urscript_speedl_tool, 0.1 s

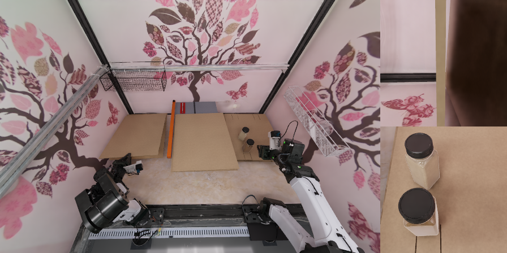R 407 608 353, 3 61 79, 100 1 -4, 61. L -370 674 340, 10 16 98, 6 99 -16, 4. Camera 800, -1 77 64, 100 1 0

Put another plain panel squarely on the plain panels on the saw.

speedl(in_tool([0.000, 0.000, 0.000, 0.00, 0.00, 0.00]), a=5) # right
rq_move(86) # right
speedl(in_tool([0.000, 0.000, 0.000, -0.02, 0.00, -0.02]), a=5) # left
rq_move(255) # left
